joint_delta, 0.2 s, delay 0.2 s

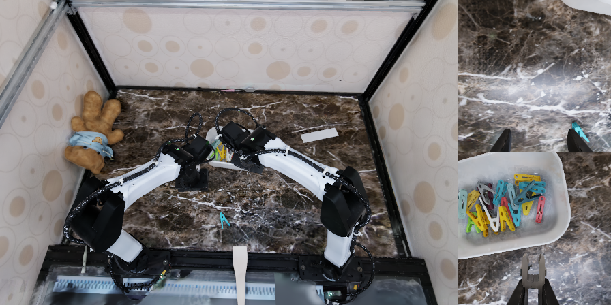R joints 48 108 93 -63 18 65, 309 -41 147, 36 -6 -93, -32 -95 -6, 18. L joints -35 90 60 -52 2 -36, 239 133 87, 10 -10 -99, 2 -99 11, 51. Camera -126 17 961, 50 1 -87, 3 -100 0

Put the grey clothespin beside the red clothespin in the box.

R338657685500343331482 L321571539475477001507
